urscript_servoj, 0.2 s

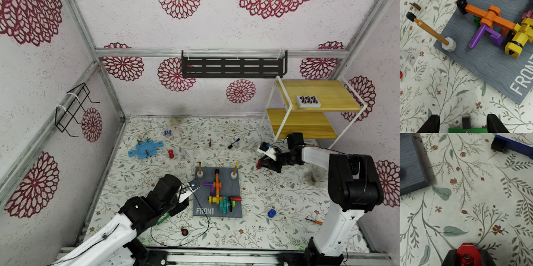R joints -2 113 66 -24 -42 -61, 405 -210 47, 28 64 -72, 92 -40 0, 24. L joints -39 50 33 -33 -5 25, 210 154 139, 56 -34 -75, -78 -52 -35, 43. Camera -74 76 833, 65 2 -76, 2 -100 -1
servoj([-0.0370, 1.9777, 1.1570, -0.4228, -0.7277, -1.0688]) # right
rq_move(189) # right
servoj([-0.6861, 0.8703, 0.5739, -0.5761, -0.0915, 0.4418]) # left
rq_move(135) # left

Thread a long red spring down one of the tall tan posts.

servoj([-0.0360, 1.9469, 1.1762, -0.4932, -0.7255, -1.0692]) # right
rq_move(255) # right
rq_move(137) # left
